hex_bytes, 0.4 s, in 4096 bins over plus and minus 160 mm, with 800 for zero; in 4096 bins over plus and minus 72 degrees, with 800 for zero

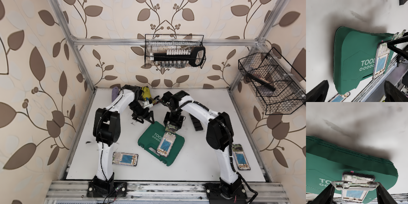R 109 798 456, -10 99 -13, 94 5 -33, 63. L -39 775 482, 49 83 -26, 74 -55 -38, 85. Camera 899, 0 77 63, 100 1 0

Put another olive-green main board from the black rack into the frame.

7EB7D08CA8087B6827670800800800800800800222
